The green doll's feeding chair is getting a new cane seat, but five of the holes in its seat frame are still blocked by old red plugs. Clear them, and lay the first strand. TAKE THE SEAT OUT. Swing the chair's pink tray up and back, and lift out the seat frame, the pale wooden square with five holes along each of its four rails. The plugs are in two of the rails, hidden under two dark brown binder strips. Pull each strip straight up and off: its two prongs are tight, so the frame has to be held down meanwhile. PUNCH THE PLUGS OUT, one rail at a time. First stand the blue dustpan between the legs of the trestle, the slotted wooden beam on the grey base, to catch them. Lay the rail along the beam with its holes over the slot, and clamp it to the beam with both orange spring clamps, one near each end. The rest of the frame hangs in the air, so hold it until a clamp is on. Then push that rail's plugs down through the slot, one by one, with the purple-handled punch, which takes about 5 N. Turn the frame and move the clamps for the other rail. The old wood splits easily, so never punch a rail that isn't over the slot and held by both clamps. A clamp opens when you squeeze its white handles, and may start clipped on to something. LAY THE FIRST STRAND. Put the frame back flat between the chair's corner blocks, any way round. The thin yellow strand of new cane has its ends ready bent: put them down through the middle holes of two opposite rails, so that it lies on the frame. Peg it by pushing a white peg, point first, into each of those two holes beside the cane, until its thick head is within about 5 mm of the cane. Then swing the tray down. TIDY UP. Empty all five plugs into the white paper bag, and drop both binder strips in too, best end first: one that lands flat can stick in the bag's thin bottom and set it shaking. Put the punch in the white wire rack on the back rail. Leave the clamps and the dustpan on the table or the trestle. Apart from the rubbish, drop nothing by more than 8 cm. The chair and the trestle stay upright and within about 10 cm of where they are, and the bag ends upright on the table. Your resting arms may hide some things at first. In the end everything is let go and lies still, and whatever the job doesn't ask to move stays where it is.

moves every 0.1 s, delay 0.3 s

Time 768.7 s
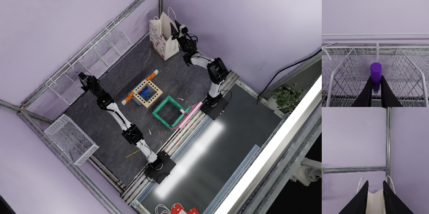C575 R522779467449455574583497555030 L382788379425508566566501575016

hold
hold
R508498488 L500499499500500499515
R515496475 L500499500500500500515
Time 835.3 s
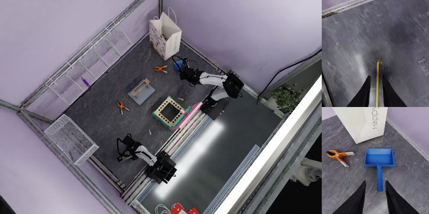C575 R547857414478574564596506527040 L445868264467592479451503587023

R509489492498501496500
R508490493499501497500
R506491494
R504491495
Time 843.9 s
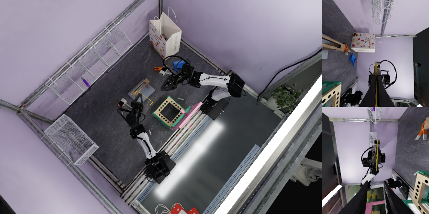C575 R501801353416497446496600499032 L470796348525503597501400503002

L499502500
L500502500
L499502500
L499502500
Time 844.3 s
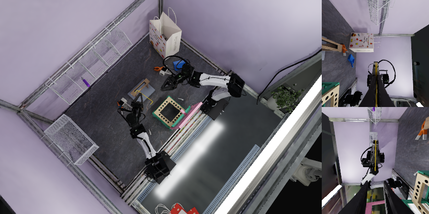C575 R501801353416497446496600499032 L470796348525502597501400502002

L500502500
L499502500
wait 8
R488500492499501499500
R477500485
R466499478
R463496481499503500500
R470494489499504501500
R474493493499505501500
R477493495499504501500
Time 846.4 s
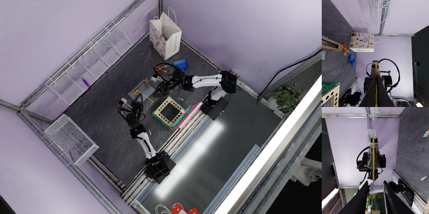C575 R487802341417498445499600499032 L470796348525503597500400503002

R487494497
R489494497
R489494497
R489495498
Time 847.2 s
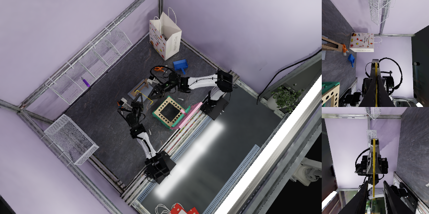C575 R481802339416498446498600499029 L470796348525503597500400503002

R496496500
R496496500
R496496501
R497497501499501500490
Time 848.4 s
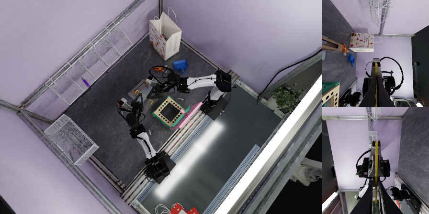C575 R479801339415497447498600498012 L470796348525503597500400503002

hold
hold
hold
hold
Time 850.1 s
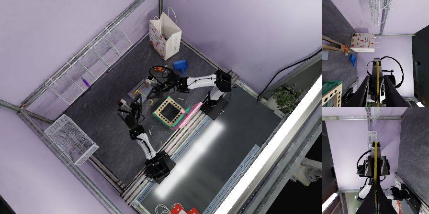C575 R479801339415498447499600498003 L467797343523504597501400504029

R527525498533500501499 L518564461464499520500
R533535498543498500499 L516576461457501522500
R535545498549495498499 L513577462454505524500
R536553499551492496499 L512571460455509526500
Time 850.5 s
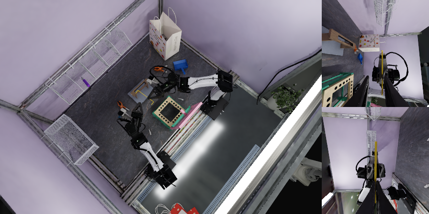C575 R483802338415503447497599510003 L470802331519521596515403518029

R536557500552487494499 L511564459457514527500
R537555500552484494499 L510562458457518527500
R537549500551479495499 L508558459458521526500
R538543500550475496499 L507552459459524525500
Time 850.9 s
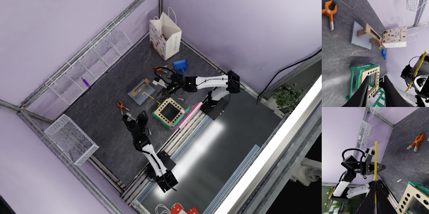C575 R493812338418527449495585552003 L475821323515561578540424552029

R538538501547471496499 L505547459461527524500
R538538501545469495499 L504543459462529522500
R539537501542465494499 L503539460464530520500
R539538500541463493499 L503536462465530517500
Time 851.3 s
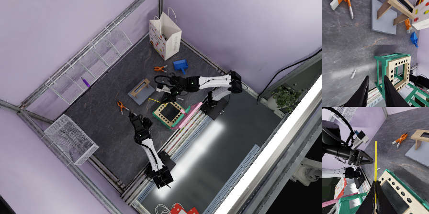C575 R504826340433557453482549585003 L480840314512591540572464559029

R538539501537461492499 L501527468472525514500
R539540501535460491499 L498518473478520511500
R534534502528464491499 L497509479484514508500
R529527502523468491499 L497505483488510506500
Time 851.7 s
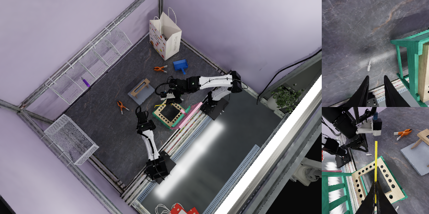C575 R513832340448575458457520588003 L484852307506599511590490543030

R522519502516476493499 L497502487491506504500
R517515502511482494499 L498500489494503503500
R514511502506489495499 L498498491495501502500
R510509501503493495499 L499498492495500502500
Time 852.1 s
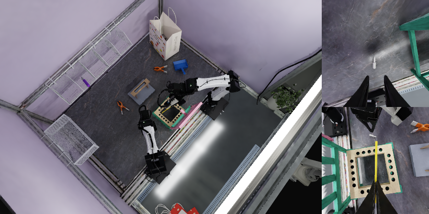C575 R520839341466587465433504574003 L484855304501600500595499531030

R507507500502496496499 L499498492495499501500
R506506500501497496499 L499498492496499501500
R505506500501498496499 L499499492496499501500
R506506499500498496499 L500499494497499501500
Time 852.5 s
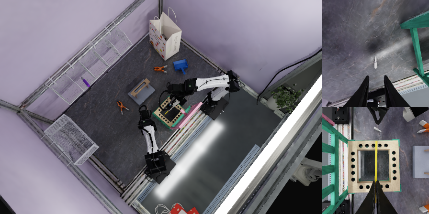C575 R522840342469589466427501568003 L483855304500600499596500530030

R505505499500499496499 L500499497
R503503499
R502501499
hold
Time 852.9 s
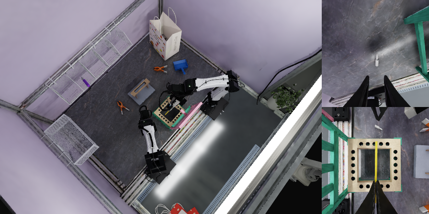C575 R523842342472590467426502567003 L483855302499600495596502529030

hold
hold
hold
R497500497499499501499 L500513502501499500496
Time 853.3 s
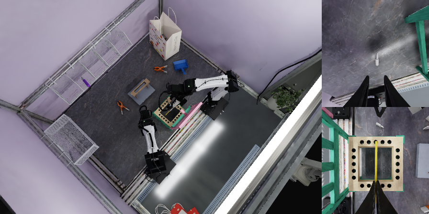C575 R523842342474591467426503567003 L483855302499600495595503530030

R496500495 L501524503
R495500495 L501527502500498500500
R494501495 L501529501
R494502497499500502499 L500525503
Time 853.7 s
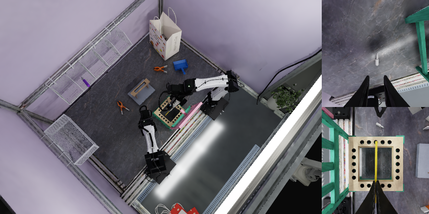C575 R523842342474591467426503567003 L483856302499600495595503531026

R495502497 L500523503
R495502498 L500519502
R497504498 L500517501
R498506499 L500515500
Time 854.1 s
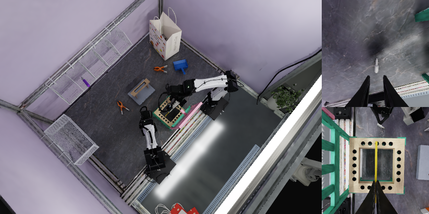C575 R522842341474590466425503566003 L484863303499600494595503532026

R498507499 L501516499
R499509499 L501515498
R500509499 L501515497
R501509499 L500515497
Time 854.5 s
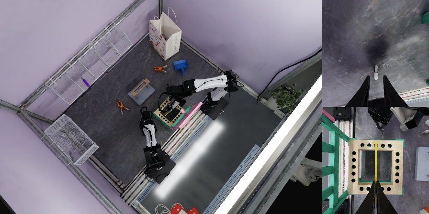C575 R521842341472590466425501566003 L484867304499600495595503532026

R502509499 L500512497
R502509499 L500510497
R502509500 L500507497
R502506500 L500506496
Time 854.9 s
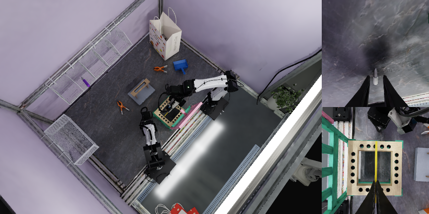C575 R521842341472590466425501566003 L484870304499600495595503532026

R500503500 L501506495
L501506494
L501505495
L500503497
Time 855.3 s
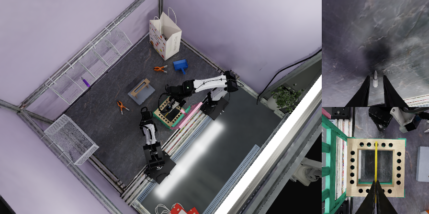C575 R521844341473590466425502566003 L484870304499600496595503532026

L500502499
L500502499
R501502502 L500502499500500500491
R501503503 L500501499500500500491
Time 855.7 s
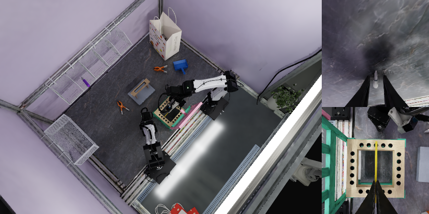C575 R521844340473590466425502566003 L484871303499600495595503532026

R501505502 L499501498500500500491
R500504501 L499501498499500500495
R499504501 L499501498499500500493
R499504501 L499501498
R499504501 L499501497499500500488
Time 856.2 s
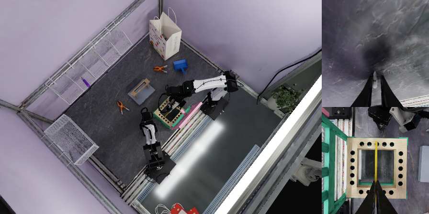C575 R522846340474590466425503566003 L484871304500600496595502532014

R499504501 L500501498499500500491
R499504501 L500501498499500500492
R499505501 L500501498499500500492
R499503501 L500501498499500500492
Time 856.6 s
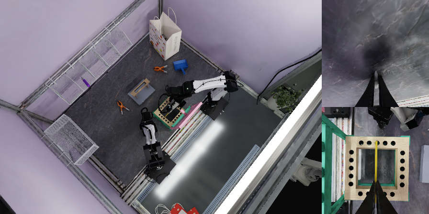C575 R522847340473590466425503566003 L484871304500600496595502532009

R499502501 L500501498
L500501498
L500501498
L500501498
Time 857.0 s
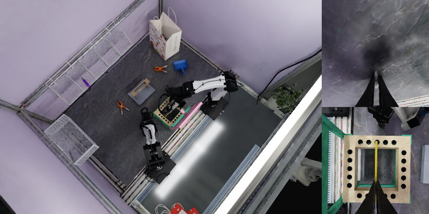C575 R522848340473590466425503566003 L484871304500600496595502532009

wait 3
R499500500
R498499498
R497499497
R496498497
R496496498
R496496499
R497497499
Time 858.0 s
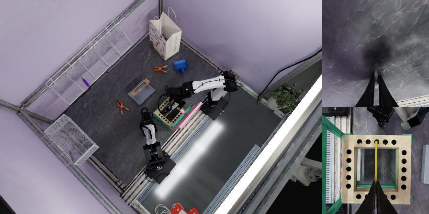C575 R521849340474590465425503566003 L484871304500600496595502532009

R497497499502500500499
R497498499
R497499499503500499499
R498499500504500499499
R498499501504501499499
R499498501504501499499
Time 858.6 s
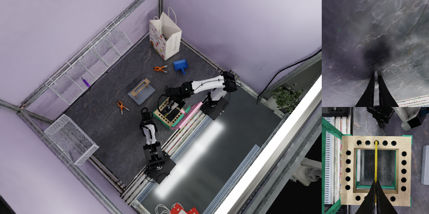C575 R521850340474590465425504566003 L484871304500600496595502532009

R499498501504501498499
R499499501505501498499
R499500501505501498499
R499500501505501498499
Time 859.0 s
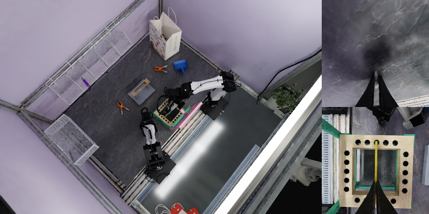C575 R521850340476591467425503566003 L484871304500600496595502532009

R499501501505501497499
R499501501504501498499
R500502501504501499499
hold
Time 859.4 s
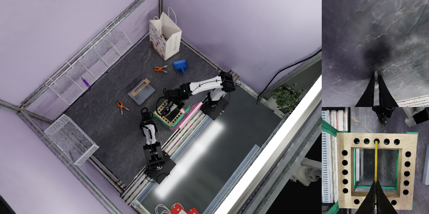C575 R521852340479593470425504566003 L484871304500600496595502532009

hold
hold
hold
hold
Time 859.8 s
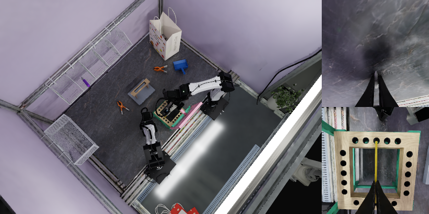C575 R521852340479593471425503566003 L484871304500600496595502532009

hold
hold
hold
hold
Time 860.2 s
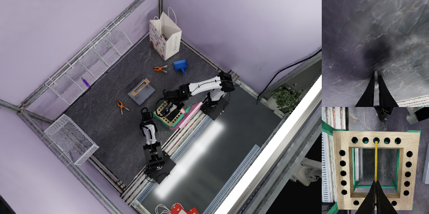C575 R521852340479594473425502566003 L484871304500600496595502532009

R500500500500500500519
R500499500500500500519
R500499499499500500514 L499491497500502500493
L498480496500503500493
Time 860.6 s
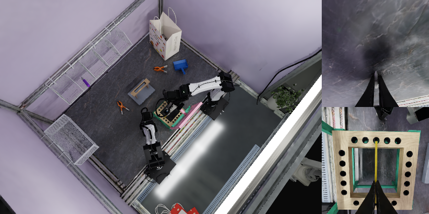C575 R521852340479594473425502566006 L484871304500600496595502532009

R501491501 L499479489500515501493
R502484503 L499479485501527500493
R503475504 L499482483503538500493
R503468505 L500488477501544499493
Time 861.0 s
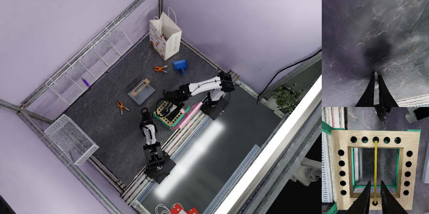C575 R521852340479594473425502566020 L484870301499600493596503529009

R508460509499502502500 L502491474500548499493
R514454513499504502500 L503491476501550499493
R526465521499517502500 L503490478502550498493
R535481529498529502500 L502490478502550498493
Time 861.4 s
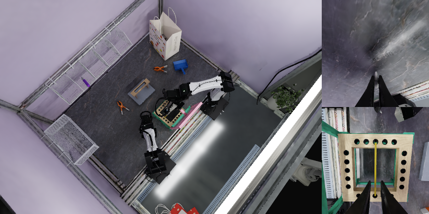C575 R521846341480594474426503567020 L483867293497600494600503493009

R541502534498539501505 L502495482502544498493
R541515535498544500505 L503499484502538498493
R533525534498546501500 L503505491502526498493
R525529534498548504500 L503507498502516498493
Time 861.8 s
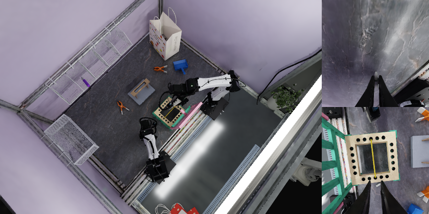C575 R530838348470593478442501581022 L482866284495600496587503450009

R519535532498548505500 L502507505504509499493
R515539530499547507500 L501507509505505499493
R509535526499542507505 L500503510505503499493
R505530524499538508505 L500500509505502499493
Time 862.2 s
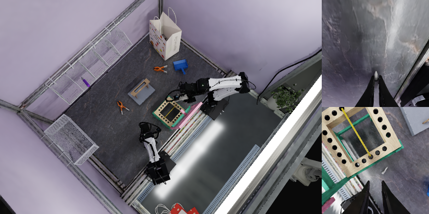C575 R545849356466594492481502598025 L483869279495600494575500434009

R498516518500529509500 L500497509505501499493
R495509514500521509500 L501496508504501499493
R493501509500513508500 L501496507504501499493
R493498507501508506500 L501496507504501499493
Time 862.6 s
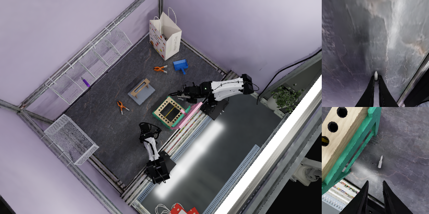C575 R551861361465594505518502598029 L482871280495600495574500432009

R494497505501505505500 L501496507504501499493
R495497504501503504500 L501496507504500499493
R496498504501502503500 L502497505503500499493
R496498503501502503500 L501498504
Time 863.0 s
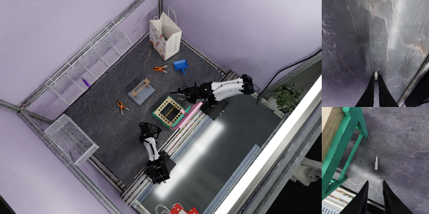C575 R550862362462592508527503596029 L482871280495600496573501432009

R497499503501501503500 L501498503
R498499502 L500499502
L500499502
L500499502
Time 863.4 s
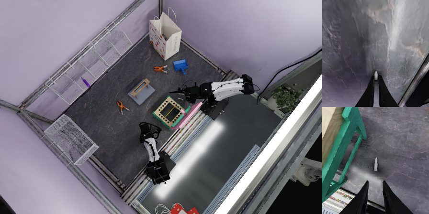C575 R549862363461591509529503596029 L483870281496600498573502432009

L499498502
L499499501
hold
hold
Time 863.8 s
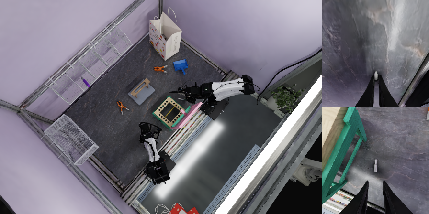C575 R549862363459591510529503596029 L483870281496600498573502432009

hold
R495512502500502499500 L500499500500500500517
R488523505500504499500 L500499499500500500517
R484530506500505500493 L500499499500500500513
R480531506500505501493
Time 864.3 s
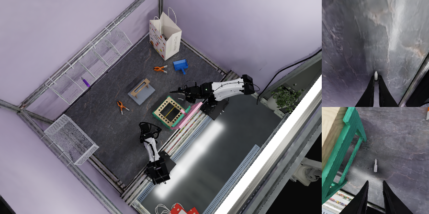C575 R549863363459591510530503595029 L483870282496600499573502432017

R479522504500503504500 L499487497
R478514504500502507500 L497474495
R483508502500501507500 L496467494499491499500
R488507501499501505500 L498468490498484497500
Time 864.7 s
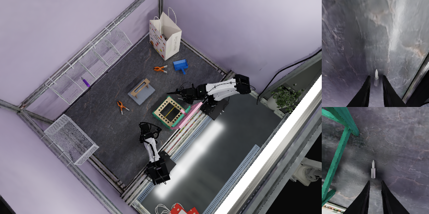C575 R547874365465593512533501594023 L482868282495600500573503432024

R492503500499500503495 L502482486496471494500
R494501499499500502495 L504492484496461492500
R496500498499499501492 L504499487496454492500
R498501498499499501495 L503499491497450492500
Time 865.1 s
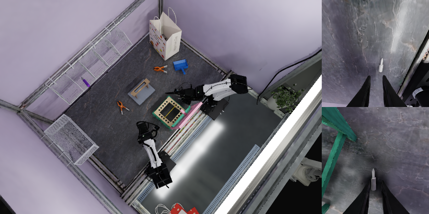C575 R544877366462592512534502594021 L480859283495600503581505442024

R499501498499499500494 L502499494498449492500
R499501498 L502498496499448492500
R499501498499499500488 L502498497498448493500
R499500498499499500490 L502497497498448493500
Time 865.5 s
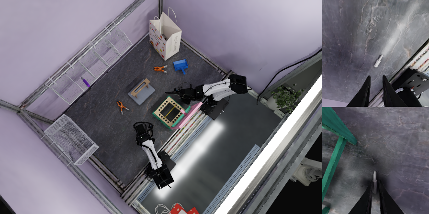C575 R543877366460591513534502594013 L480858281502600499598498483024

R500500498499499500493 L501497497498447492500
R500500499500500500493 L500497497498447492500
R500489500500497500493 L500497497497447492505
R500478502500495500493 L501498497497448491505
